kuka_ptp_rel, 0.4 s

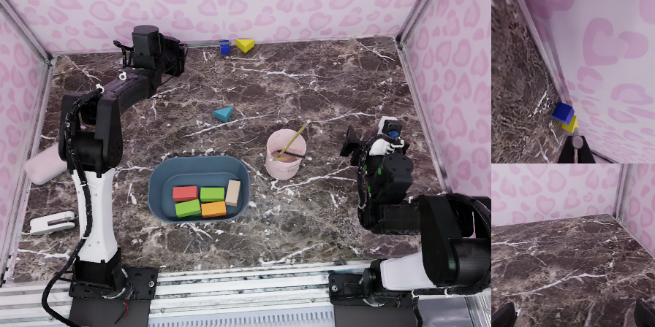R joints 0 89 13 65 2 3, 369 -310 110, 98 -4 -21, -5 -100 -5, 94. L joints -6 137 101 10 14 -87, 650 191 88, 82 -35 -45, 45 -9 89, 5. Camera -47 -10 851, 40 1 -92, 3 -100 0

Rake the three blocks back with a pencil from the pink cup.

L: PTP_REL {A1 0.18, A2 4.73, A3 8.05, A4 -2.57, A5 0.38, A6 0.28}
L: GRIP(0.0)
